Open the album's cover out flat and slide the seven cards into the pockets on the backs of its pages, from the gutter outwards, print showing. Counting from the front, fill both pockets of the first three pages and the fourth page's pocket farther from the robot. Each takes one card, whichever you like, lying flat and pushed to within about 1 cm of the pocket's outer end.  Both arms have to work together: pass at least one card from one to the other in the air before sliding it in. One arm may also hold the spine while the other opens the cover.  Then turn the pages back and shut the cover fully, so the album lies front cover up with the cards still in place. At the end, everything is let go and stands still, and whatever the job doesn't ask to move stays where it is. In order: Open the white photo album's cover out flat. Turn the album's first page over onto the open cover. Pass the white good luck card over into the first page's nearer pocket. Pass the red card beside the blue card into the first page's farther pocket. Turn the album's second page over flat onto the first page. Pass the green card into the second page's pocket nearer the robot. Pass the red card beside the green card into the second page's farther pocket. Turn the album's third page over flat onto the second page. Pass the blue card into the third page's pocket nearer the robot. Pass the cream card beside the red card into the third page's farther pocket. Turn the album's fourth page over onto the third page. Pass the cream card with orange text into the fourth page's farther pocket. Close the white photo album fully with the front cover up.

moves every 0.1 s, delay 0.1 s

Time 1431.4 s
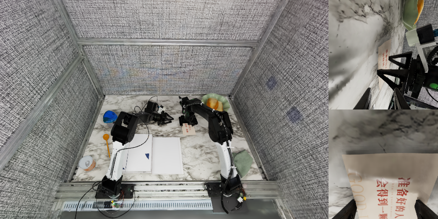C550 R542712392502600502600498508078 L515702397592539507539408503032

R502509492495500509509 L521512503
R502507492494500511495 L520517503
R503506492493500513495 L518520503
R503505492493500514495 L516519504
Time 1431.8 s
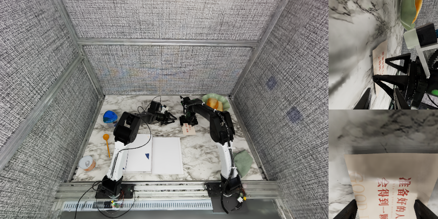C550 R542712391496600503600503508075 L521702397592539507539408501032

R503506492493500512495 L513516504
R503506492494500511495 L511514504
R504506492494500511495 L510514504
R504505492494500511509 L511514504
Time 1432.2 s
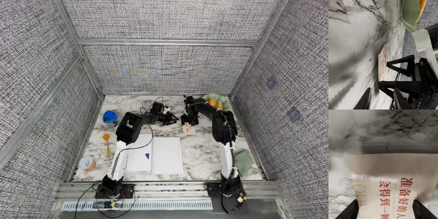C550 R542710391486599501599514508072 L524704397592539507539408502032

R505503492494500514500 L511515503
R505502493494500515500 L512515502
R505503492494500512500 L509515501
R504506492494500508500 L506514502
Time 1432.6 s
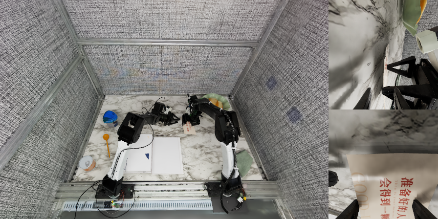C550 R542709392475597500596525508072 L527705398592539507539408502032

R503507492495500504500 L503512502
R503508492495500502500 L503512502
R503508492495500502500 L503512502
R503508492495500502500 L503512502
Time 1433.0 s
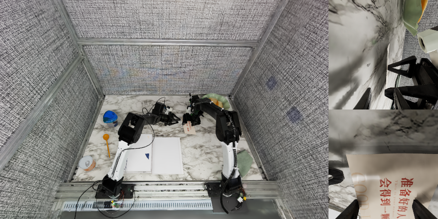C550 R542708392471596499596529508072 L527705398592539507539408502032

R503508492495500502500 L502511501
R503508492495500502500 L502507500
R503508493496500502500
R503508492495500502500 L501498501
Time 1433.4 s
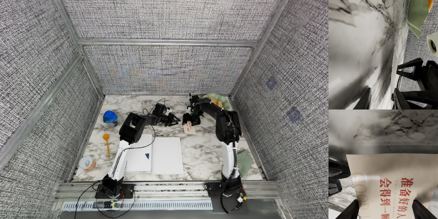C550 R542708392471596499596529508072 L528709398592540507540408503032

R503508492495500502500 L500498501
R503508492495500502500
R503508492495500502500
R503508492495500502500
R503508492495500502500 L506500501
R503508492495500502500 L513501502500501500500
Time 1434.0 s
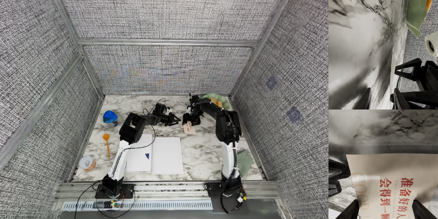C550 R542708392471596499595529508072 L528708398592539508539408503032

R503508492495500502500 L521502502
R503508492495500502500 L524504499
R503508492495500502500 L520506497497500501495
R503508492495500502500 L515506498497500501495
